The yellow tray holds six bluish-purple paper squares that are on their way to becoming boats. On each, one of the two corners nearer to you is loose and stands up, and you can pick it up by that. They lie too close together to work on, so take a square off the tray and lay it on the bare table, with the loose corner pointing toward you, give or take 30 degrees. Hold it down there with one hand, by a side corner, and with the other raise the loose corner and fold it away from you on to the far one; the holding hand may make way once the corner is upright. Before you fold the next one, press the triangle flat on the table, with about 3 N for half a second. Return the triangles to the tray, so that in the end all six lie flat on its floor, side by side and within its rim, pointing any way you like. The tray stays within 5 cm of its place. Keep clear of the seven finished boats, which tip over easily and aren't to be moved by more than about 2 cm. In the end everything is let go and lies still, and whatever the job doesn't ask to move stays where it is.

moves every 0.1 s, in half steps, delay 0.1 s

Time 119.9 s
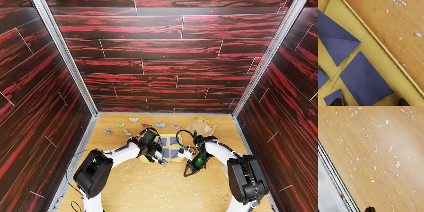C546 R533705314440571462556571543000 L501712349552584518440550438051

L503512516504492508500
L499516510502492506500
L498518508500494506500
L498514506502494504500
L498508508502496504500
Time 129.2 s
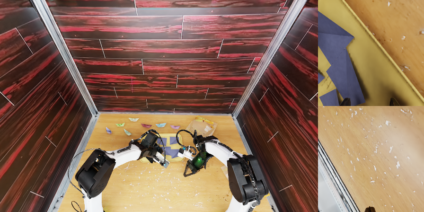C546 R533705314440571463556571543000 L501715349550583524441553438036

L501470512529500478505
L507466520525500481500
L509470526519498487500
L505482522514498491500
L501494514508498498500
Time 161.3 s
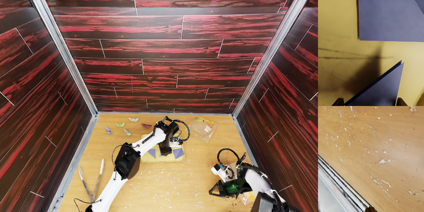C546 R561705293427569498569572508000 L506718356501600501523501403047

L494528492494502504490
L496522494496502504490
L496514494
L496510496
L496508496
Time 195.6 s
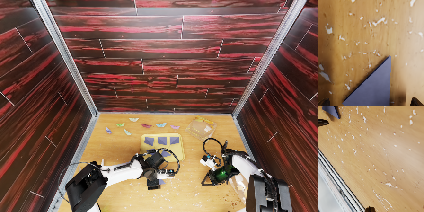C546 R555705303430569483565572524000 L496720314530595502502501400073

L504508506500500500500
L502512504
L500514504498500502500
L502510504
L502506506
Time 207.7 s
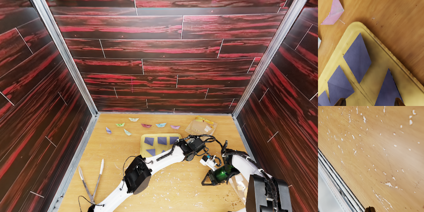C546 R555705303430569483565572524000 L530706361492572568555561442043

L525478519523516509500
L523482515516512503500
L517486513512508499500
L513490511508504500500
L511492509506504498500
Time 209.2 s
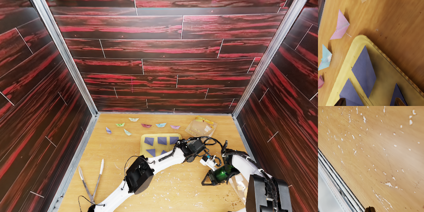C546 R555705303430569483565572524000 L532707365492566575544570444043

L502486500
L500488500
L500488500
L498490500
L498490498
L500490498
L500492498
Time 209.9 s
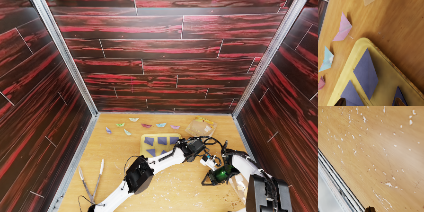C546 R555705303430569483565572524000 L533707365493565576545570445043

L498496498
hold
hold
L498504500
L498504500
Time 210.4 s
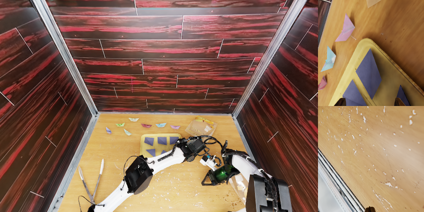C546 R555705303430569483565572524000 L532705365493564576546570445043

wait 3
L501506510500498498495
L503510522502494496495
L501522526502494496494
L502532528500494498500
L492556529498494504500
L490564529496494506500
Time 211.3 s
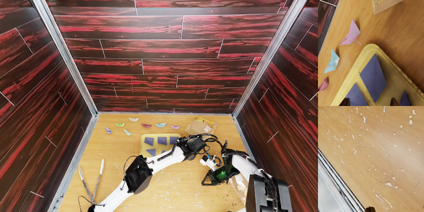C546 R555705303430569483565572524000 L533703367494563577549569447035

L491562523496496506500
L497552518496496504500
L499546518
L499546518
L495552518496500506500
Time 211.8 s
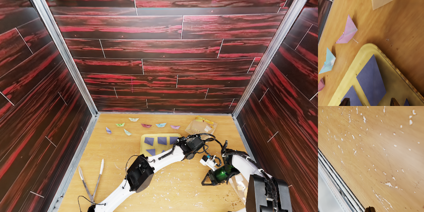C546 R555705303430569483565572524000 L532707369492564577550569448035

L495554516496500506500
L495554514496500506500
L497548510496500506500
L498546508496502506500
L496546508494502508500
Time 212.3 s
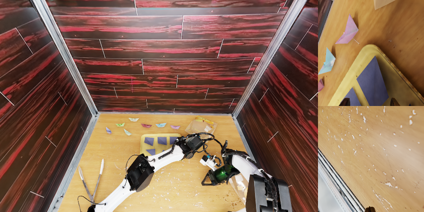C546 R555705303430569483565572524000 L532708371492563577551569448035

L496546506494502508500
L496542504494502508500
L498524504
L504502502
L506490502
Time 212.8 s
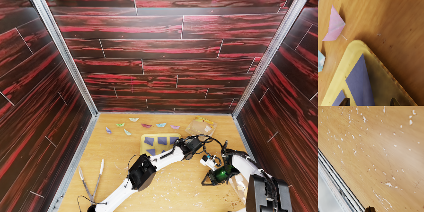C546 R555705303430569483565572524000 L531715372489565575547570447035

L506490500
L504496498
L502498498
L502496500
hold
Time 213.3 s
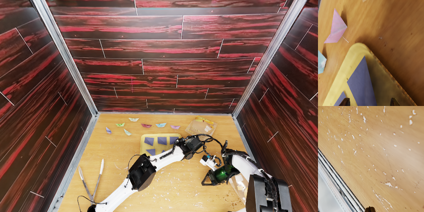C546 R555705303430569483565572524000 L531714372490565576547570446035

hold
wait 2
L492502506
L487506513
L483508517
L481508519
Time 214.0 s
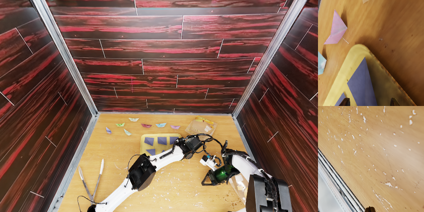C546 R555705303430569483565572524000 L531715373490565575547570446035

L483502517
L489498515
L489496513502504496500
L491492513
L493490510
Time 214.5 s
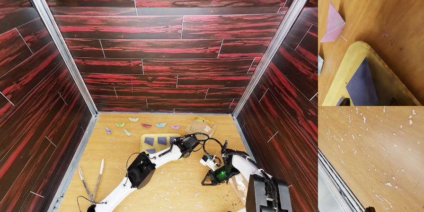C546 R555705303430569483565572524000 L528718375490565575547570446035

L493490510
L492490506
L496490502
L496490498502500500470
L496490498502500500470
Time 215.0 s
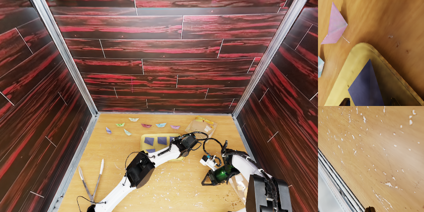C546 R555705303430569483565572524000 L527718377491565575547570445027

L498488500502500498486
L500486500
L502488500
L502490500
L502492502
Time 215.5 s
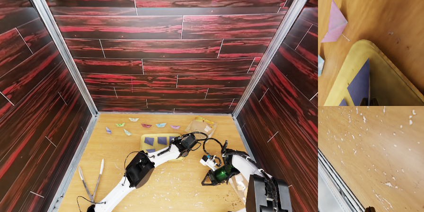C546 R555705303430569483565572524000 L527717376491565575547570445001

L502494502
L500496500
hold
hold
hold
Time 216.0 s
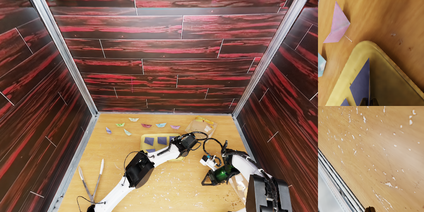C546 R555705303430569483565572524000 L527717377491565576547570446001

hold
L506484498502500498500
L512468493504500496500
L512468493
L510472495
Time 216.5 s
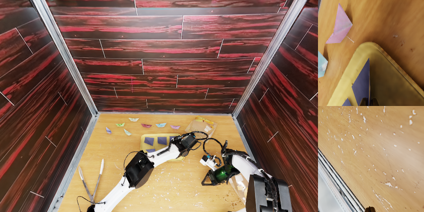C546 R555705303430569483565572524000 L527715377492564576548569446001

L506482498
L504488498
L504490498
L506490496
L504490498
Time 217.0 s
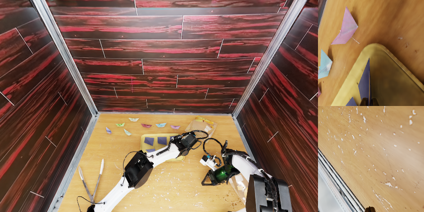C546 R555705303430569483565572524000 L527713377492564576548569447001

L504494498
L504498498
L502500498
hold
L500506498
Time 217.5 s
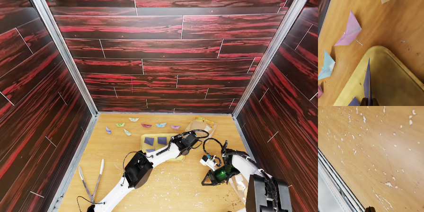C546 R555705303430569483565572524000 L528712377493564577549569447001

L500506498
L498506500
L498506500
L498506500
L498506500
L498506500
L498506500
L498506500
L498506500
L500506500
L500506500
L500506500
L498506500
L500486500502500498500
L502466502504500494500
L503450476502512496500
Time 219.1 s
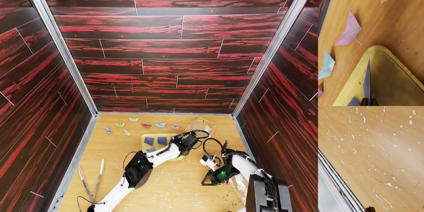C546 R555705303430569483565572524000 L528712377492564577549569447001

L505434450500522496500
L509434453500522496500
L511436447501524490500
L499456442501526490500
L476480431498526496500
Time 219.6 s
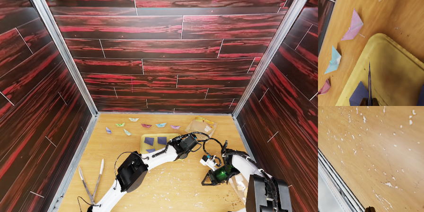C546 R555705303430569483565572524000 L525705368498564577544570443001

L478480431500526494500
L486472433501526490500
L486470429501526488500
L501470452501520488500
L499474452501522490500
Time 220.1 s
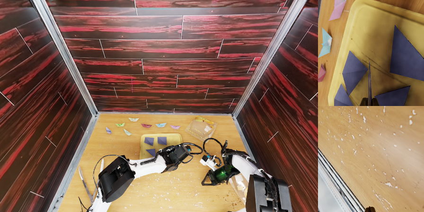C546 R555705303430569483565572524000 L515705353506566575535569436001

L493480446499522490500
L474488427498526494500
R487500511500498502500 L476484423498526494500
R473498522502494504500 L480480425500526492500
R462498534504494506500 L482482425500526492500
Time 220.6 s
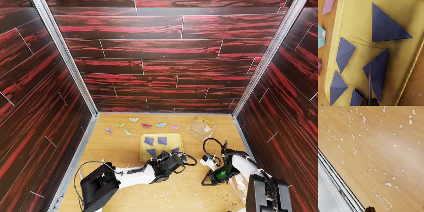C546 R554705303430569482565572524000 L508704340515567573528568432001

R442498541504488506500 L478488423498526494500
R426498542504484504500 L475488421498528496500
R416498541504480504500 L474490423498526496500
R412500541504480502500 L474496425498522496500
R412500543502480502500 L476506429498516498500
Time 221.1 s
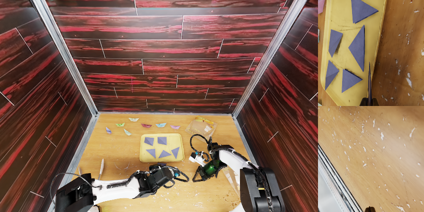C546 R542706308433569472561572534000 L499703325525567570519568429001

R410502541502480502500 L474512431498514500500
R434500532502488502500 L481510453498508500500
R433500526498486502500 L492518460
R425498524496484502500 L506528462
R415498527494478502500 L509542451
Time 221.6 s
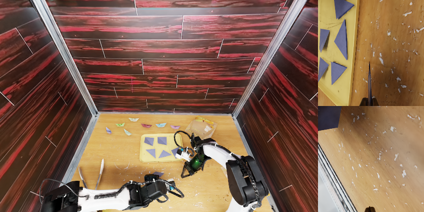C546 R528707314439570463556571543000 L495705313530567567513567427001

R407502517494476502500 L512544457498500498500
R415504513494476502500 L510538469
R422506510494478502500 L513526481500496492500
R438514502496486502500 L513516487502496492500
R454520493500492504500 L510510491500496494500
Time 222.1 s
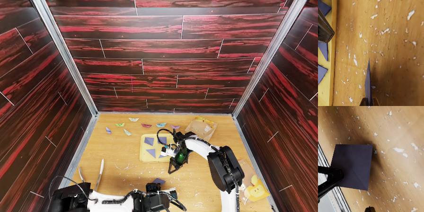C546 R511709319446570453548571552000 L497712306531568567511567427001

R463522488 L508504494
R470520494 L506504496
R482522493498500502500 L506504498
R491524490 L504504498
R495524488 L504504500
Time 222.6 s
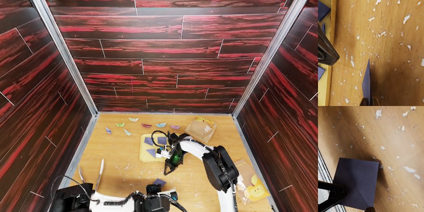C546 R506711318448571452546571554000 L498712305532567567514567427001

R495518488 L504510500
R494512492 L504516502
R492508496 L504518504
R492506496 L502516504
R492506494 L500514504
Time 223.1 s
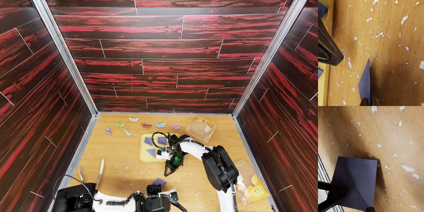C546 R507713317448571452546571554000 L498714305532567567514567427001

R492506494 L498510502
R492506494 L498508502500502500525
R494504496 L498508500500502502525
R498504498 L498508500500502502515
L500506500
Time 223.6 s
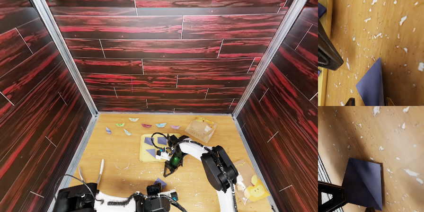C546 R506714316447570452545571553000 L499715305532567567515567427026

L498506500
L498506500
L498504500
hold
hold
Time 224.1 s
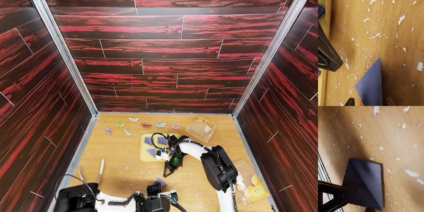C546 R506714316447569451545572553000 L499715305532567567514567427026

hold
R498504496
R498508492
R495510490502500502500
R491508490
R490508493506500504500
R488504495506500504500
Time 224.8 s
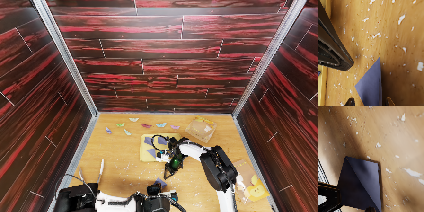C546 R506717314447569451546572552000 L499715305532567567514567427026

R490504495506500504500
R488500497506500504500
R490500497506500504500
R490498497506500504500
R490498497506500504500
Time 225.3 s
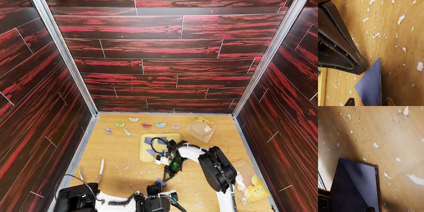C546 R505720312448569451546572552000 L499715305532567567514567427026

R490496499506500504500
R490490503506500504500
R492488504506500504500
R492488504506500504500
R494488504506500504500
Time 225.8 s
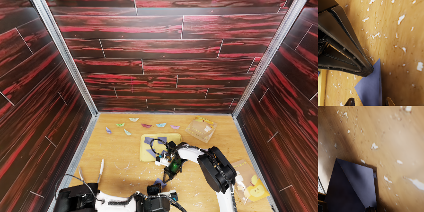C546 R505721311447569451546572552000 L499715305532567567514567427026

R494488504506498504500
R494488504506498504500
R496494502504498502500
R500500502502500500500
R502508500498500498500
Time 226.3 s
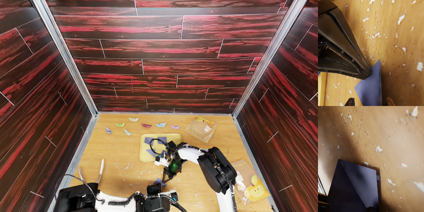C546 R504721311447569451545572553000 L499715305532567567514567427026

R504514498496500496500
R506520496494500494500
R508524494492500494500
R508526494492500492500
R508530492490500493500
R508526494492500492500
R508526494492500492500
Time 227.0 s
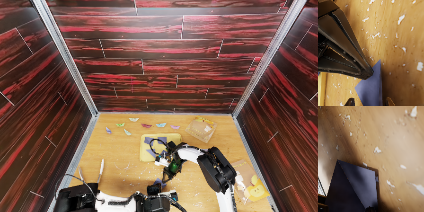C546 R504722311447569451545572552000 L499715305532567567514567427026

R508526496494500492500
R508526496494500492500
R508526496494500492500
R508526496494500492500
R500500500500500500500
R500500500500500500500
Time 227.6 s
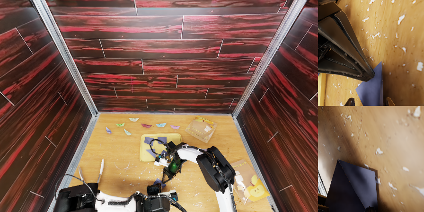C546 R503722310446567449545574550000 L499715305532567567514567427026

R502498502
hold
R502500502 L496486494
L491472488500498496500
L488472501500500500500
L489472517498502502500
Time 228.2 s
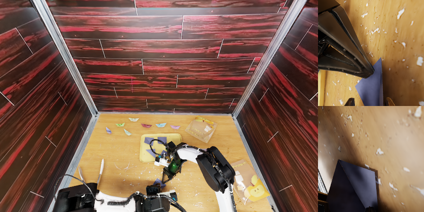C546 R503722310446567449545574550000 L497715305531568567513567427026

L496478532500502500500
L500480542500504498500
L508480536502504496500
L514478527504506494500
L515478515504506494500
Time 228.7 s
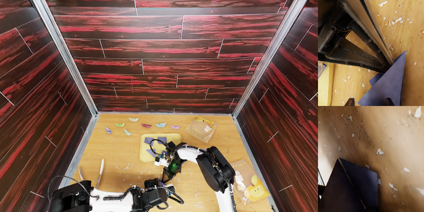C546 R503722310445567449545574550000 L494714311529569566513566426026

L515478511504504492500
L514478507504504492500
L514478505504504492500
R505478514506504504500 L512478505506502492500
R510456527512506507500 L512478503506502492500
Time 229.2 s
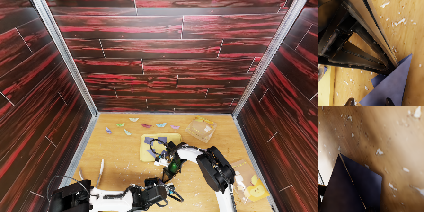C546 R503722310446567449545574550000 L495714312530569566512565425026

R530440534512504503500 L508492504504502494500
R548426535510500501500 L502508504502502500500
R556424531506494500500 L496522502
R566438502500492500500 L492530502498500506508
R575450472494492500500 L490536503498500506508
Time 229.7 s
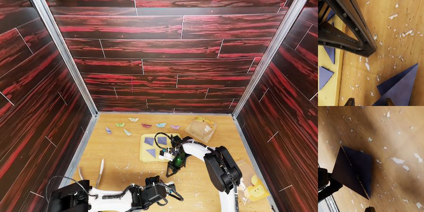C546 R511714317446571455547570554000 L497712313533567567514567427028

R579460453490494501500 L492534504498500506500
R581464447492494502500 L492532504
R577466450496496502500 L494528504
R569466454498496504500 L494528502
R546470465500496506500 L496524500
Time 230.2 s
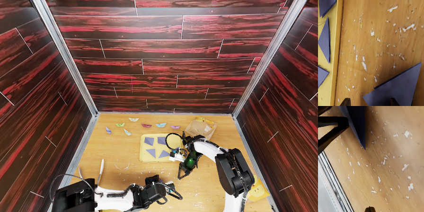C546 R527709311449571451549570552000 L496715314532567567514567427034

R536474470498496506500 L496522498
R532480472498496506500 L498518496498502502500
R532480472496498506500 L498518496
R529478476498500506500 L496518496
R521478477498500506500 L496518496
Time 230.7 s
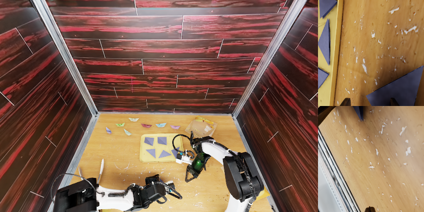C546 R535707308450571451548570552000 L496715315533566568515567427034

R517480479498500506500 L494518496
R515480479496500506500 L494516496
R511482483496500506500 L496510498
R509486481496500506500 L498506500
R509488481496502508500 L498506500
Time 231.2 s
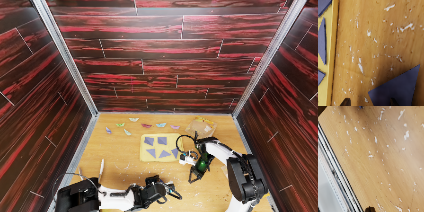C546 R539706306450571451548570553000 L496717315533567567514567427034

R507490482496502508500 L498504498
R503488486496502506500 L498504498
R497486488496502506500 L498504498
R495484490496502506500 L498504498
R495484490496502506500 L496504498
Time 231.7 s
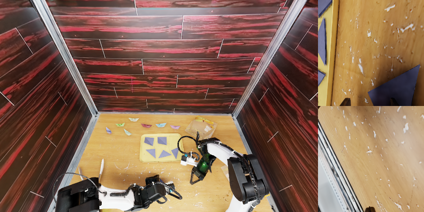C546 R541707305449571451548571552000 L496717315533567567514567427034

R495484490496502506500 L498504498
R496486492498502506500 L496504498
R494488494498502506500 L498504498
R494492496 L498504498
R494496498 L498504498
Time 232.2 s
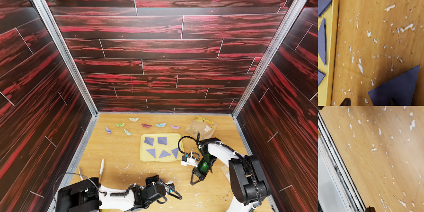C546 R541705304448570450547572552000 L496717315533567567514567427034

L496504498
L498504498
L498504498
L498502498
L498502498
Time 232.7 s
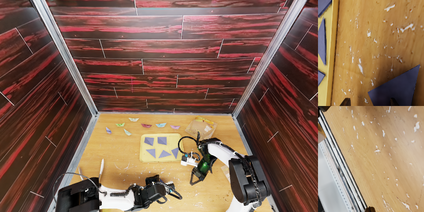C546 R540705303447568450546573551000 L496717315532567567514567427034

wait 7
L504474502503500490500
L510448503505500480500
L514442505491504480500
L520440507479508481500
L525446511469512482506
L531454508463514482506
L526474501459518486509
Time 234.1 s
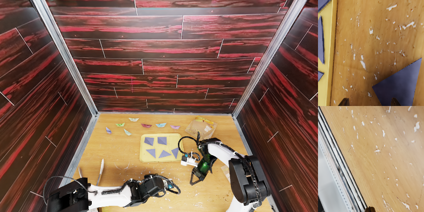C546 R540705303447568450546573551000 L495714315534575557513556418038

L524490497457522488506
L526490495457524488510
L528490494457524486507
L532484494459524486509
L532478496461524484506
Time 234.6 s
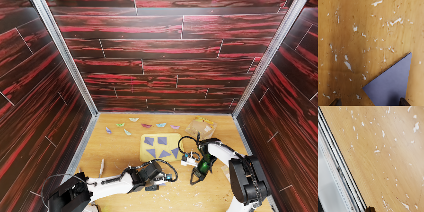C546 R540705303447568450546573551000 L495717315537588529508528404053

L530486496465522484513
L524496495467522484510
L520500493479518487512
L522496497489514489507
L526482505501510486500
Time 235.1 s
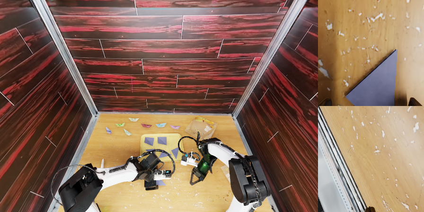C546 R540705303447568450546573551000 L494721313538593502501502400071

L529474514505508484500
L529470518509506483500
L529470520509504483500
L529470522511504485500
L527470522511504485500
